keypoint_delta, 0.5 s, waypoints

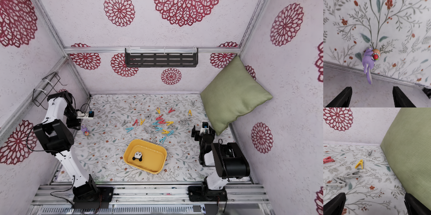R 262 787 489, 12 21 97, 99 -8 -11, 87. L -538 761 497, -5 100 -2, 30 0 -95, 61. Camera 883, 0 77 64, 100 0 0

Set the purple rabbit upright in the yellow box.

R500500500 L487510514504499503516502497
